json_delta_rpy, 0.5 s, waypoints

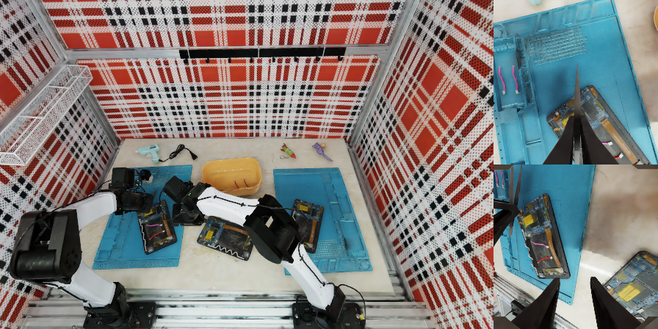R 282 154 70, 16 39 -91, 18 -92 -36, 43. L 364 307 59, 47 -6 -88, -18 -98 -3, 7. Camera -135 -86 873, 65 2 -76, 1 -100 -2

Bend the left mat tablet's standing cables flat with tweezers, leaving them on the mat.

{"right": {"position": {"x": 13.9, "y": 62.7, "z": -20.6}, "rotation": {"roll": 4.9, "pitch": 0.3, "yaw": -9.3}, "grip": 0.50}, "left": {"position": {"x": 109.2, "y": -10.1, "z": -12.2}, "rotation": {"roll": -0.7, "pitch": -8.1, "yaw": -47.2}, "grip": 0.00}}
